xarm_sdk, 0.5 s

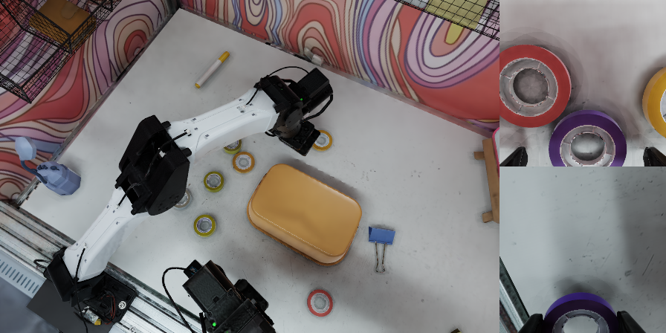R 106 13 42, 4 15 -99, 96 -26 0, 52. L 510 83 19, 28 -4 -96, -15 -99 0, 81. Camera 142 -12 742, 32 18 -93, 47 -88 -1
right.set_servo_cartesian([105.7, 13.2, 42.4, 179.9, -8.7, 74.7])
right.set_gripper_position(482)
left.set_servo_cartesian([510.1, 82.7, 18.7, -179.9, -16.6, -8.5])
left.set_gripper_position(750)

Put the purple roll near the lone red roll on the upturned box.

right.set_servo_cartesian([210.0, -29.3, 117.9, 180.6, -9.1, 75.9])
right.set_gripper_position(388)
left.set_servo_cartesian([511.9, 82.8, 5.7, -180.1, -16.5, -8.5])
left.set_gripper_position(760)
